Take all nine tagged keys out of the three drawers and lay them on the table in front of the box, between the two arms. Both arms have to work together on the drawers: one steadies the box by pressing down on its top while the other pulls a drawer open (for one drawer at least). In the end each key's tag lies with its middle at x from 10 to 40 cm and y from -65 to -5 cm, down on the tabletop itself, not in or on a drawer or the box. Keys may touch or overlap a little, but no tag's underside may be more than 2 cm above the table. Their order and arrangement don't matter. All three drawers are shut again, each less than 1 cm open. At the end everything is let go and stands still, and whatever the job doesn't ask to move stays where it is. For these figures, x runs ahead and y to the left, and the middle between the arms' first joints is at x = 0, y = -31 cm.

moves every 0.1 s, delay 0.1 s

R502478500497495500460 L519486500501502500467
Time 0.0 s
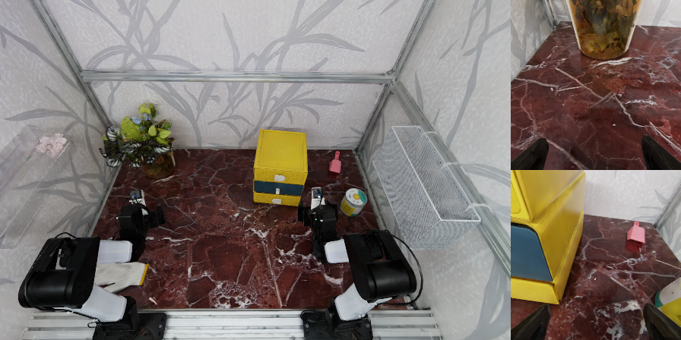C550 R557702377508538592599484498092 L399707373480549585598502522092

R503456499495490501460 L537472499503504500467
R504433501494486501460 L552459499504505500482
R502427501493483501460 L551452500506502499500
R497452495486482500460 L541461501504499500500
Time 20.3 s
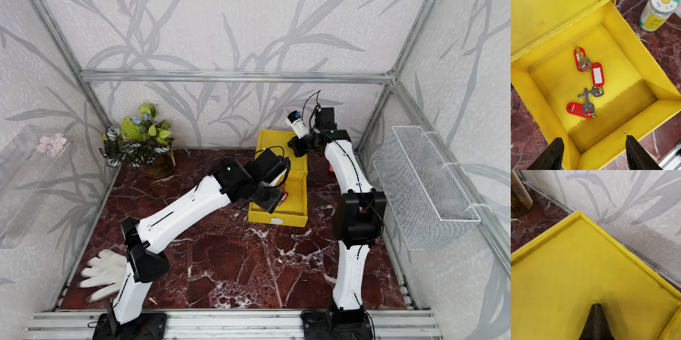C550 R531667418449566556576502566000 L515664357533586540578499437061

R503518502496502498500 L523528529503496498500
R503518502496502498500 L519520528503496498500
R504518502496502498500 L513509524504496497500
R504518502496502498500 L510507521504496497500
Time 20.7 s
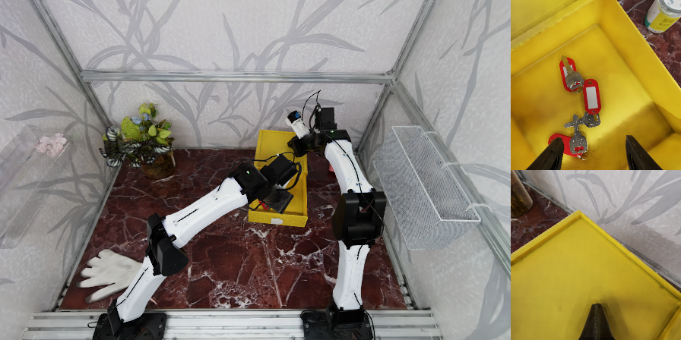C550 R531667418449566556576502566000 L522673364533585540579499438061

R504518502496502498500 L505509516503497499500
R503518502496502498500 L505511516503497499500
R503518502496502498500 L505514515502497500500
R503518502496502498500 L503511515502497500500
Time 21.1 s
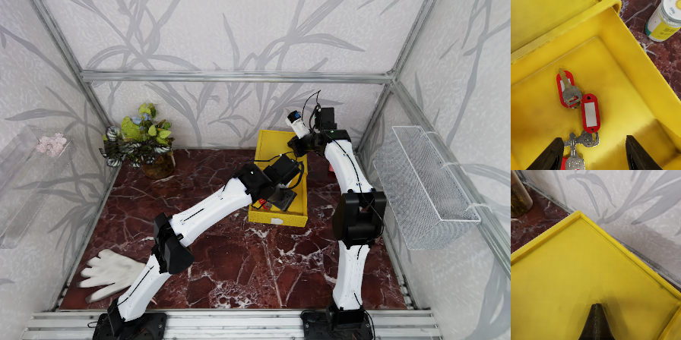C550 R531667418449566556576502566000 L524676366533585542579499439061

R503518502496502498500 L502509514502497500500
R503518502496502498500 L502506513502497499500
R504518502496502498500 L502505513502497499500
R504518502496502498500 L503505513503497499500
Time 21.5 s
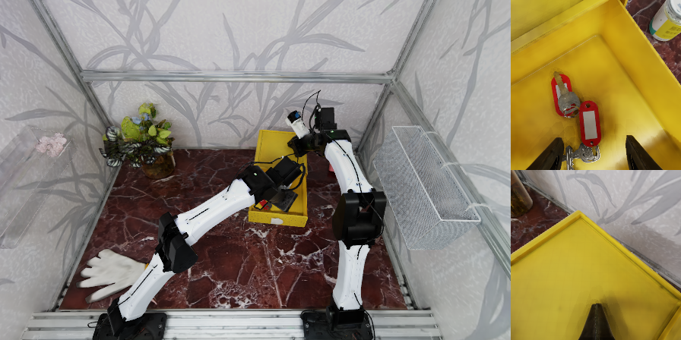C550 R531667418449566556576502566000 L526679367532585542580499439061

R503518502496502498500 L502504512502498499500
R503518502496502498500 L500503510502498499500
R503518502496502498500 L499501509
R504518502496502498500 L498500509
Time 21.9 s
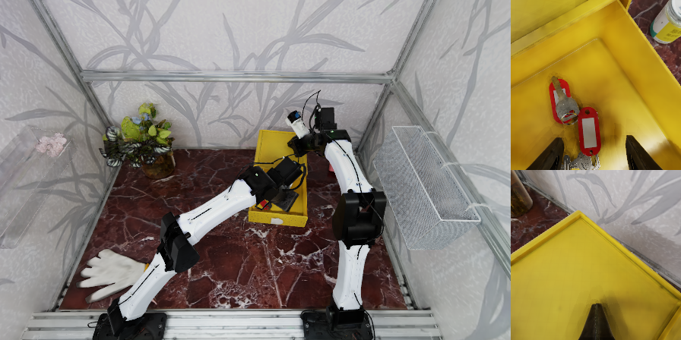C550 R531667418449566556576502566000 L527680369533584543580499440061

R503518502496502498500 L497502507
R503518502496502498500 L497502507
R503518502496502498500 L497502505
R504519502496502498500 L498501504
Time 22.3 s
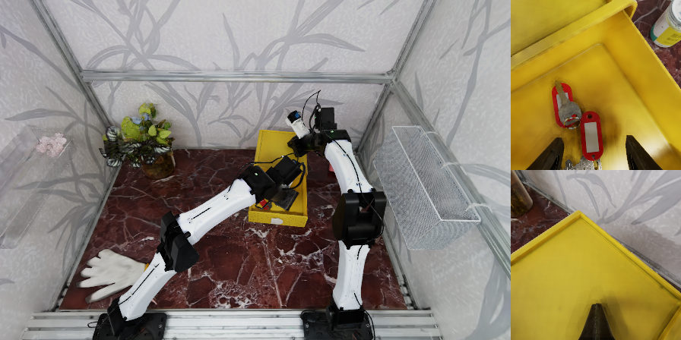C550 R531667418449566556576502566000 L526680370533584543580499441061

R504518502496502498500 L499502502
R504518502496502498500
R503518502496502498500
R503518502496502498500
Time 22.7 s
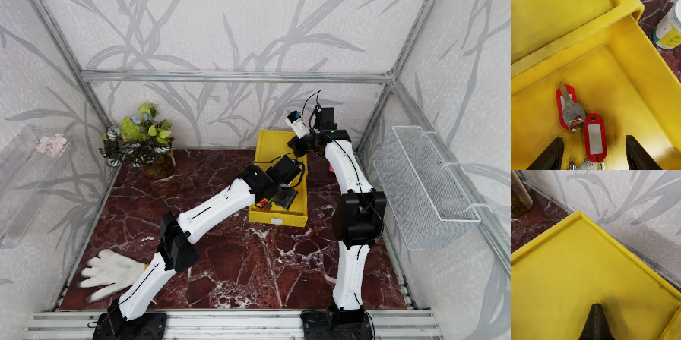C550 R531667418449566556576502566000 L526680371533583544581499441061

R503518502496502498500
R503518502496502498500
R503518502496502498500
R504518502496502498500
R504519502496502498500
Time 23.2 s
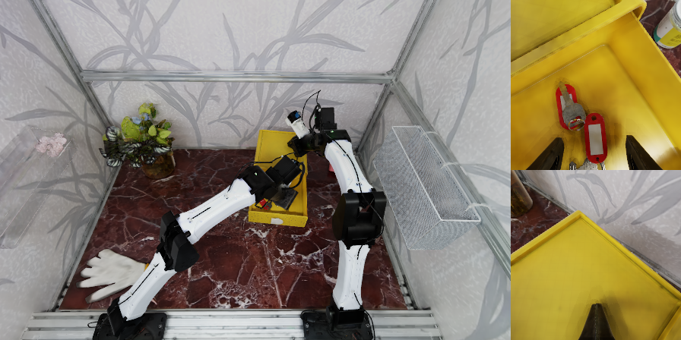C550 R531667418449566556576502566000 L526681371533584544581500441061

R503518502496502498500
R503518502496502498506 L499505499500500500495
R503518502496502498500 L498509499500500500495
R504519502496502498500 L497509497500500500492
R504518503496502498500 L495506493499500500492
R503518502496502498500 L495506492498501501492
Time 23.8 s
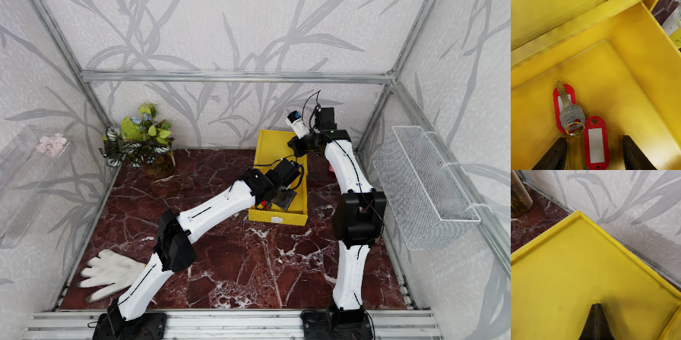C550 R531667418449566556576502566000 L526683372533582547581500442051

R503518502496502498500 L495507491497501502492
R503518502496502498500 L495508491496501502492
R504518503496502498500 L495508490496502503492
R503518502496502498500 L494509489495502503492
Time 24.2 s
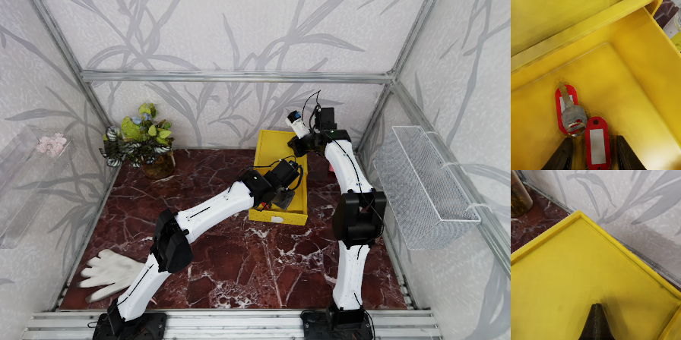C550 R531667418449566556576502566000 L526683372534581548582500442040

R503518502496502498500 L494509488495502503492
R503518502496502498500 L494509488495502503492
R504518503496502498500 L494509488495502504492
R503518502496502498500 L494508488494502504492
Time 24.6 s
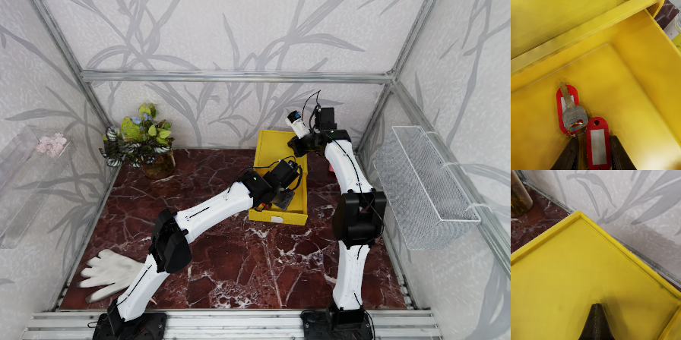C550 R531667418449566556576502566000 L526683373534580549582500443028

R503518502496502498500 L494508488494502504492
R503518502496502498500 L495504488495502504492
R504518503496502498500 L496500489495502503492
R504518503496502498500 L492486487496502503492
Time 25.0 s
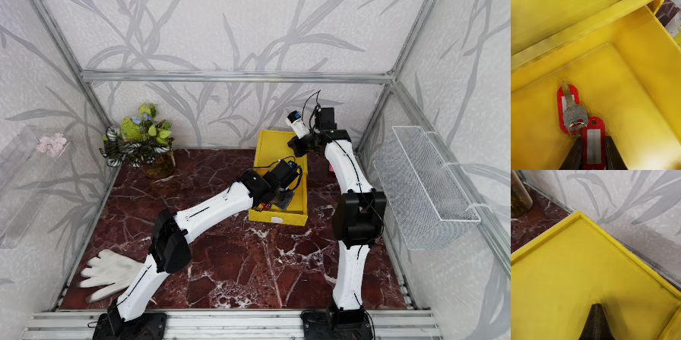C550 R531667418449566556576502566000 L525683372534581548582500442021

R503518502496502498500 L487473486496502503495
R503518502496502498500 L487467487498501502495
R503518502496502498500 L491454491502502498506
R503518503496502498500 L496445494506502494500
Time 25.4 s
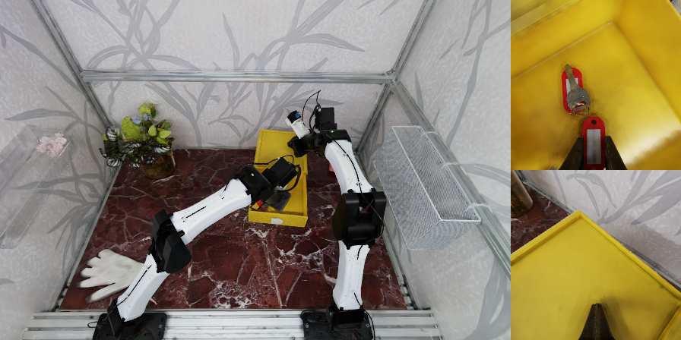C550 R531667418449566556576502566000 L520680367529587541581501441020

R503518502496502498500 L498435495509503492500
R504518503496502498500 L500438497509503491500
R502506506496502498500 L490437493511500490500
R499495510496502498500 L480441487512498490500
